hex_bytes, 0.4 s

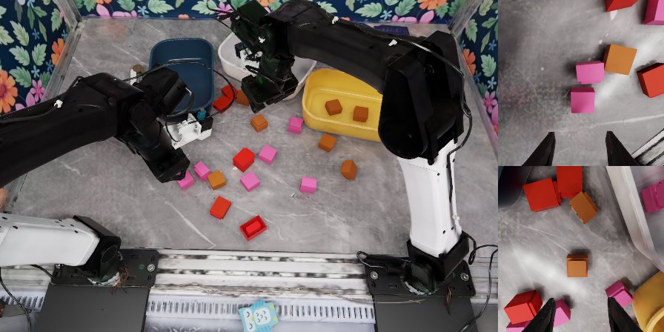R 34 599 488, -10 98 16, 85 0 53, 51. L -157 609 330, 12 99 9, 60 0 -80, 51. Camera 693, 0 88 48, 100 0 0

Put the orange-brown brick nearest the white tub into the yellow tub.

8027FB88D80080080074F8017FE888800800800753
